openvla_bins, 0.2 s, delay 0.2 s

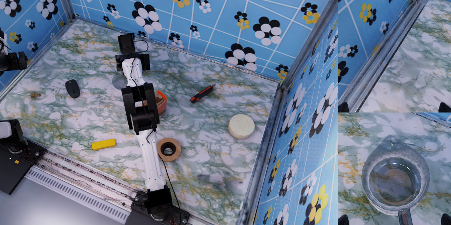R -152 -218 1210, -2 -16 99, 100 -5 2, 91. L -621 -211 1102, -8 -29 95, 99 -8 6, 93. Camera 1011, 0 -53 -85

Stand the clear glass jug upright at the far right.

128 129 129 127 128 128 253 128 128 128 128 128 128 255
